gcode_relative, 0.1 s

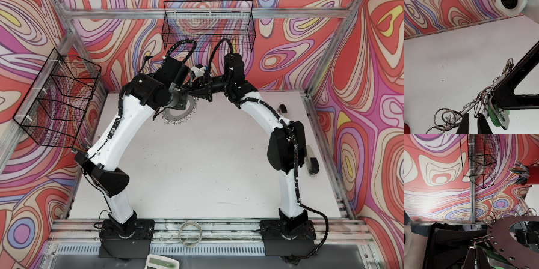R 388 72 367, -25 97 -2, -1 -2 -100, 2. L 361 108 355, 65 -4 -76, -17 -98 -10, 8. Camera -184 -1 937, 56 2 -83, 1 -100 -2

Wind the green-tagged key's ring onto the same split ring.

T1 G91 G1 X0.0 Y0.0 Z0.0 A0.0 B0.0 C0.0 S0.0
T2 G91 G1 X1.2 Y1.3 Z0.2 A1.1 B-0.2 C-2.6 S8.6
